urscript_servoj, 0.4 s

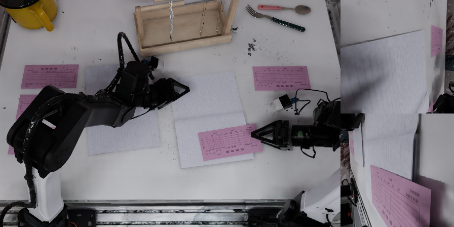R joints -23 109 43 -51 -61 -37, 232 -247 31, 13 89 -44, 6 -45 -89, 49. L joints -31 119 55 30 34 -57, 367 -27 34, 30 -83 -48, -3 -51 86, 49. Camera -4 -1 852, 35 1 -94, 0 -100 -1
servoj([-0.4085, 1.9019, 0.7539, -0.8839, -1.0561, -0.6461]) # right
rq_move(117) # right
servoj([-0.5345, 2.0821, 0.9639, 0.5190, 0.6008, -0.9918]) # left
rq_move(115) # left

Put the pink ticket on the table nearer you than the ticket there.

servoj([-0.4134, 1.9013, 0.7580, -0.8987, -1.0336, -0.6549]) # right
rq_move(236) # right
servoj([-0.5344, 2.1085, 0.9510, 0.4633, 0.5808, -0.9943]) # left
rq_move(114) # left
